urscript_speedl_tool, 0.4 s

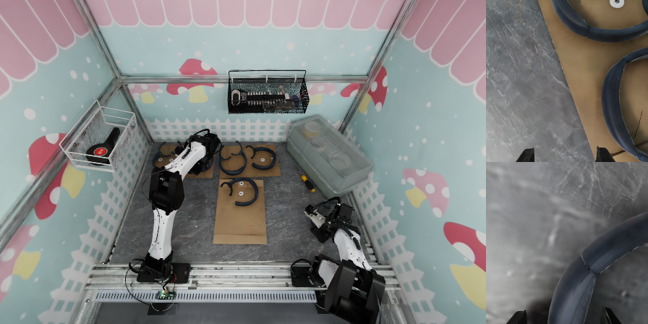R 341 891 337, -11 90 42, 79 -18 59, 48. L -246 792 595, -53 82 20, 34 -1 94, 40. Camera 914, 1 78 63, 100 -1 0

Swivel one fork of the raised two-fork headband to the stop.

speedl(in_tool([0.001, 0.001, 0.000, -0.01, 0.00, 0.00]), a=5) # right
rq_move(255) # right
speedl(in_tool([-0.001, 0.000, 0.000, 0.00, 0.00, 0.00]), a=5) # left
rq_move(142) # left
